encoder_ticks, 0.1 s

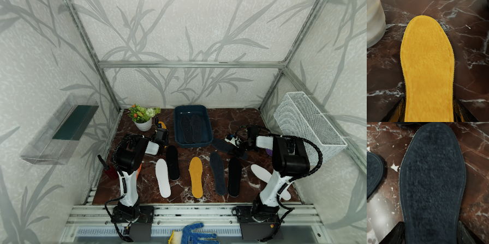R joints -6 108 55 -20 -32 -61, 366 -251 14, 29 50 -82, 87 -50 1, 62. L joints -18 115 51 20 -20 -18, 452 207 14, 74 9 -67, 13 -99 2, 57. Camera -119 57 878, 64 0 -77, 0 -100 0
1984,3276,2674,1816,1688,1355,62,1847,3356,2626,2276,1822,1838,57

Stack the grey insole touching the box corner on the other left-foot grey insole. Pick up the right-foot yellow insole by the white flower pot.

1978,3279,2682,1791,1703,1344,47,1847,3341,2623,2239,1831,1837,42
